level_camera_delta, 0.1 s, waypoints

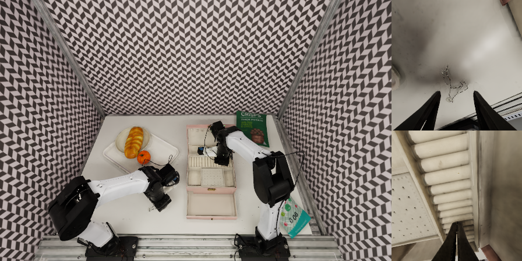R 114 810 455, -3 100 7, 18 -7 98, 0. L -170 860 277, -1 100 -1, 71 0 -71, 57. Camera 894, -1 78 63, 100 1 0

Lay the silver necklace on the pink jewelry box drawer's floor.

R503514497497502499500 L501511502501500499501
